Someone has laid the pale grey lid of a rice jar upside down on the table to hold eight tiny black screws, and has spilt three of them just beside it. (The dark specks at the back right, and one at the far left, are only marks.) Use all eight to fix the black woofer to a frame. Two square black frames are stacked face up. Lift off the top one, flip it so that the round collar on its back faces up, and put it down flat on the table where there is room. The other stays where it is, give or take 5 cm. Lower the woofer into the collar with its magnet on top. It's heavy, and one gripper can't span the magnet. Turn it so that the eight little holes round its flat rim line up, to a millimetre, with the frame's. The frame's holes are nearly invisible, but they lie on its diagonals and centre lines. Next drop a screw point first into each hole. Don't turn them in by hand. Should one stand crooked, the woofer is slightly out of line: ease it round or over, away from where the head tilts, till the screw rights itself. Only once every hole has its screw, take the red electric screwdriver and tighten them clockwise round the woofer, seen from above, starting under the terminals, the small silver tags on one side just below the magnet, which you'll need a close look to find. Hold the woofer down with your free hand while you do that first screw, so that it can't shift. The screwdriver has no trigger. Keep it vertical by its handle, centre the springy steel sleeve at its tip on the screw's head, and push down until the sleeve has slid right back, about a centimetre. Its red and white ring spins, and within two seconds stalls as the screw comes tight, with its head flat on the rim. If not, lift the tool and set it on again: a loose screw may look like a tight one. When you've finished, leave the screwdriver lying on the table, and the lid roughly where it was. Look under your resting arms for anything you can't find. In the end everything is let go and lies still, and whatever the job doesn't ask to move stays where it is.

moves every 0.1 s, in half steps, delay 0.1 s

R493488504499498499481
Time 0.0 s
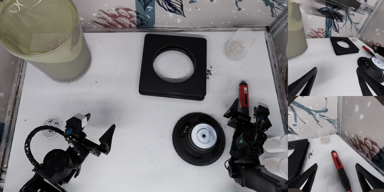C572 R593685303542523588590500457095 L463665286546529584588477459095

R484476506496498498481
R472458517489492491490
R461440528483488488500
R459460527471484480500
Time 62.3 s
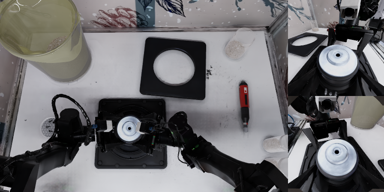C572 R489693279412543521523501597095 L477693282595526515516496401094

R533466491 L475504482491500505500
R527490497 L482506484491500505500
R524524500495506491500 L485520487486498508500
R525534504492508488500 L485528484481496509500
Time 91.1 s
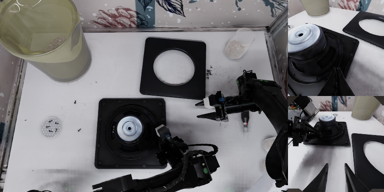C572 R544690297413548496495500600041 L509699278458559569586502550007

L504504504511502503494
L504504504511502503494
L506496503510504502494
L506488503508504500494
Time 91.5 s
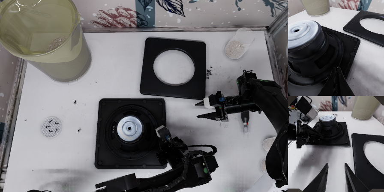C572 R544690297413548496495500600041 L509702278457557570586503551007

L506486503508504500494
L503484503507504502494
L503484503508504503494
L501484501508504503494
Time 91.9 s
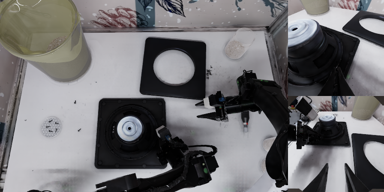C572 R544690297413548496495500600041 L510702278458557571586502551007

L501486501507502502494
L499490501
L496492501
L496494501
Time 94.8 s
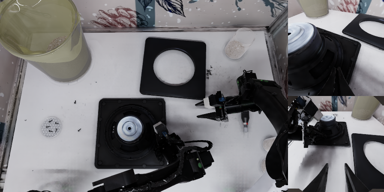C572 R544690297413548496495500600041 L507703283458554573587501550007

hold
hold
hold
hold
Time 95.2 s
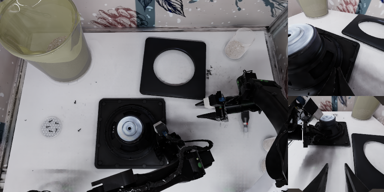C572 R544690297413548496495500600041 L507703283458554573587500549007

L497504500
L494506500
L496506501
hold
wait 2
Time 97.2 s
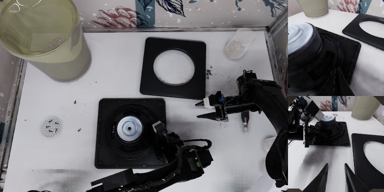C572 R544690297413548496495500600041 L507704283458555573587500549007

L500510500
L500510500
L499510499
L499510499
L499510499
L499510499
L499510499
L499510499
L497510500
L499508499
L499508499
L497508500
L499508499
L499508499
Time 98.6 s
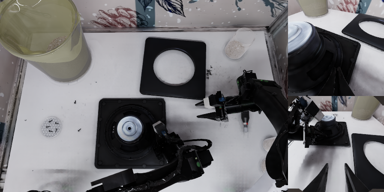C572 R544690297413548496495500600041 L507704283459554573587500549007

L499506499
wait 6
L499506499
L499508496
L499506496
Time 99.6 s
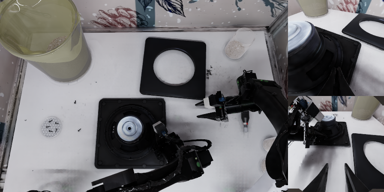C572 R544690297413548496495500600041 L507705283458554573587501549007

hold
hold
L499496499
L499496499
L499496499
L499496499
L499496499
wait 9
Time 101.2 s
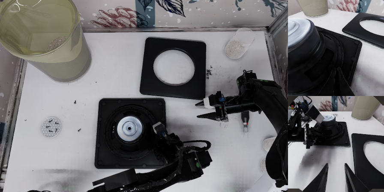C572 R544690297413548496495500600041 L507706283458554573587500549007

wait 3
L500496500499500501514
L500494500499500501509
L500494500499500501506
L501496501
L501496501
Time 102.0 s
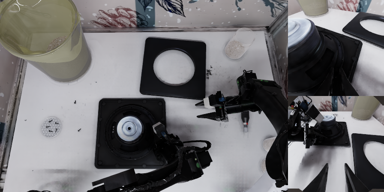C572 R544690297413548496495500600041 L507706282458554573587501549015

L501496501
L501496501
L501496501
L500496503
L501496504
L501496504
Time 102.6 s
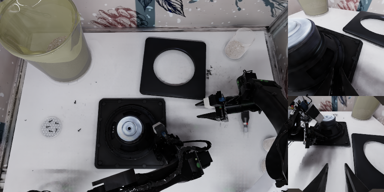C572 R544690297413548496495500600041 L507706282458555572587501549015

L501496504
L501498504
L501498504
L501498504
L501498504
L501498504
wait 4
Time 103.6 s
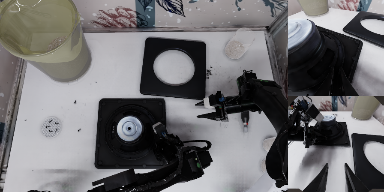C572 R544690297413548496495500600041 L506705282458555572587502549015

hold
hold
hold
L503502497
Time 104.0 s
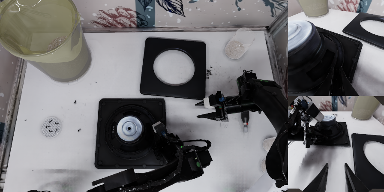C572 R544690297413548496495500600041 L506705283458554573587501549015

L503502497
L503502497
L499474493497502494500
L496444487495502491500
L489404483485502481500
L484376477476504471500
L456376470464506467500
L433390466457508471500
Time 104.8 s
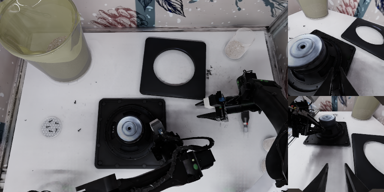C572 R544690297413548496495500600041 L505686282468563570587491548015

L418442467455508481500
L419482466456508491500
L419512463458508498500
L453520470466508499500
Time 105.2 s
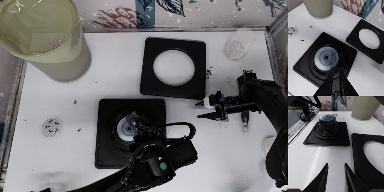C572 R544690297413548496495500600041 L490675279474576559586492550015

L452514471470506495500
L444510475472504490500
L425510474471502489500
L448504480476502489500
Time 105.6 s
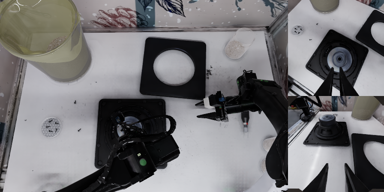C572 R544690297413548496495500600041 L478676276474583549586497551015

L453510481478500488500
L448522482474498489500
L430530480469494487500
L452520487478496488500
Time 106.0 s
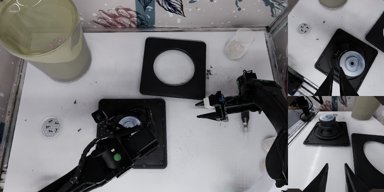C572 R544690297413548496495500600041 L468676275475588541584499554015

L460522486476496486500
L458532487474494486500
L440542491469488485500
L432542494471484483500
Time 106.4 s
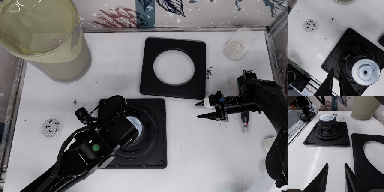C572 R544690297413548496495500600041 L455680275474593527578504562015

L438538495473484479500
L452534495477486478500
L453536500477484475500
L453536502478482474500
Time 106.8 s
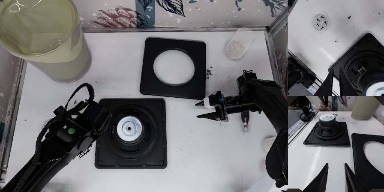C572 R544690297413548496495500600041 L442684275476596513570508571015

L463532504483484475500
L462534506481482474500
L459540508481480471500
L467540509483482475500
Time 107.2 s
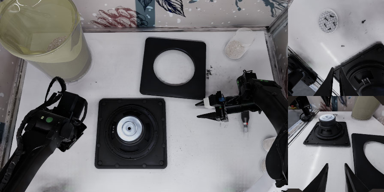C572 R544690297413548496495500600041 L430688276485599501558508581015

L463540513486482473500
L463540515487482468500
L468534516490482471500
L462534524493482469500
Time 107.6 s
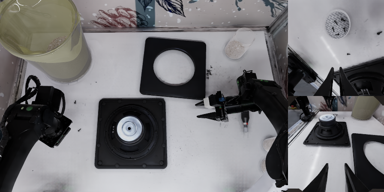C572 R544690297413548496495500600041 L421693276494599492547510587015

L462530532497482467500
L466526537501482469500
L463526537504484469500
L470524536505488470500
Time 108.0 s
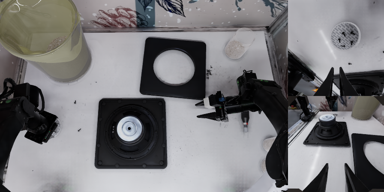C572 R544690297413548496495500600041 L410698278507599487535510593015

L472522537507490472500
L475520534507490475500
L485518531507492478500
L498512527506496483500
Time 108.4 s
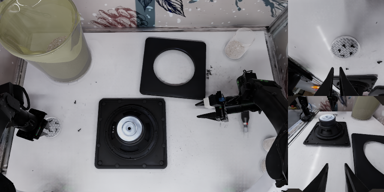C572 R544690297413548496495500600041 L403700281516598488529507595015

L502516520506498486500
L505518514506498486500
L502522514505498487500
L502526511505498487500
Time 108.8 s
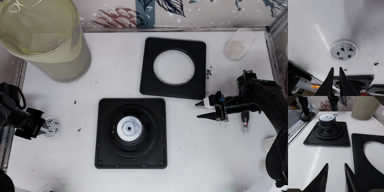C572 R544690297413548496495500600041 L401702282519598489528505596015

L504528510505498487500
L505526509505498487500
L507526505502498487500
L511522503500498489500
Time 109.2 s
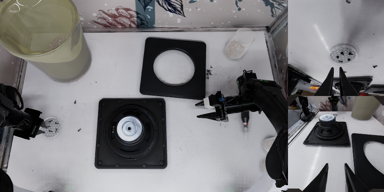C572 R544690297413548496495500600041 L399703283520598491527504596015

L514520503500500489500
L515516505500500489500
L517516504500500489500
L517516504500498489500
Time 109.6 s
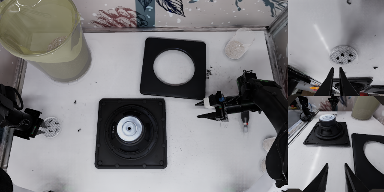C572 R544690297413548496495500600041 L399704283520597491527504596015

L515514505502498490500
L513512502500498492500
L510508502500500494500
L504504502
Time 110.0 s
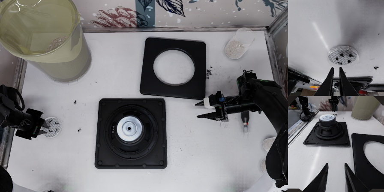C572 R544690297413548496495500600041 L401706283524597491527502596015

hold
hold
hold
hold
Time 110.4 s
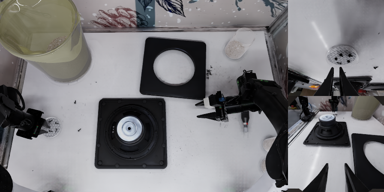C572 R544690297413548496495500600041 L401706284525596491527502596015

L497508500500496500500
L493514501500494500500
L491520502500492500500
L488520505500492500500
L491518505501492501500
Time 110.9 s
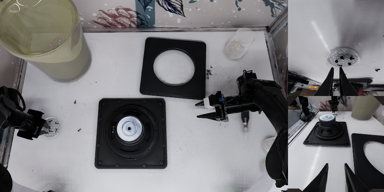C572 R544690297413548496495500600041 L401709283526596491526502597015

L494514505501494501500
L497514503
L496514504
L497514503
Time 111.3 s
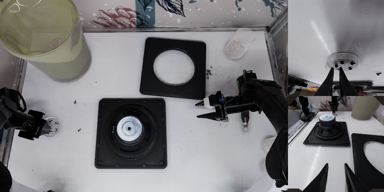C572 R544690297413548496495500600041 L400711283525596492525502597015

L497514503
L497508503
L497504503
L497500503
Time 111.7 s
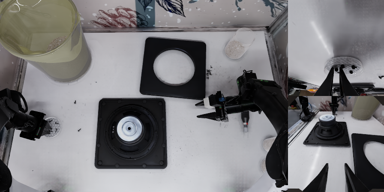C572 R544690297413548496495500600041 L400713283525596492525502597015

hold
hold
L499500501500496500485
L499500501500496500485
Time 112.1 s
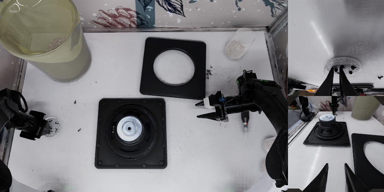C572 R544690297413548496495500600041 L400713284525596492524502597011

L499500501500498500494
L500500500500498500494
L500500500500500500494
hold
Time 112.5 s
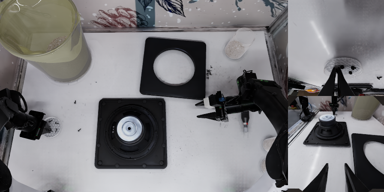C572 R544690297413548496495500600041 L400713284525596492523502597007

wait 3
L502472490
L502444482
L515432505500508508494
L524424535501516516494
L539436562503522524494
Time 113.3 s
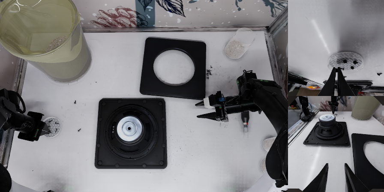C572 R544690297413548496495500600041 L401707284524597491524503597007

L550450566503524527494
L549466553498520527494
L546472547497516530494
L546476550500514530494
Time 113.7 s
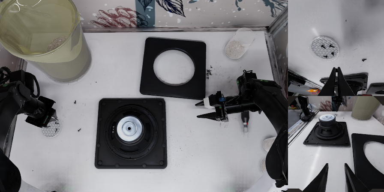C572 R544690297413548496495500600041 L411701296512599492538503593007

L552474550502514531494
L531478537500508524494
L531476534503506524494
L538476533505506526494
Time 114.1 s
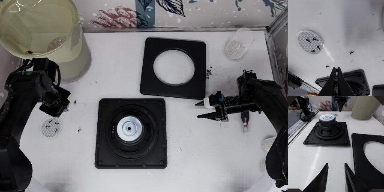C572 R544690297413548496495500600041 L420699303502600493545505589007

L552470542509510530494
L544474536509510524494
L545474534510508523494
L544472530512506525494
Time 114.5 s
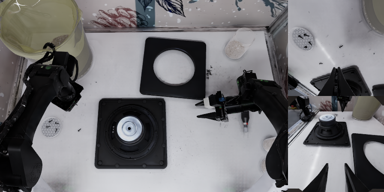C572 R544690297413548496495500600041 L429696308492600496550507586007

L555468536514506527494
L546474529512506522494
L549472523513506520494
L550472519515506522494
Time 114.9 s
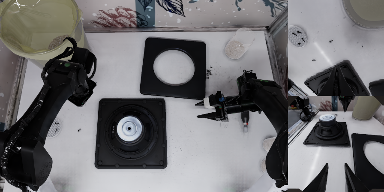C572 R544690297413548496495500600041 L440693313484599503554506584007

L561466522519506526494
L550470519516506520494
L553470513518506519494
L552468509519504521494
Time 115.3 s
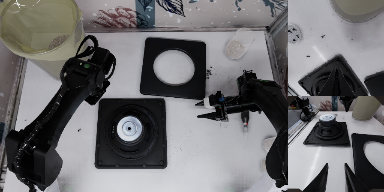C572 R544690297413548496495500600041 L450690315477597511558504581007

L562464511522506524494
L551470508519504518494
L554470502519506518494
L554468496520504519494
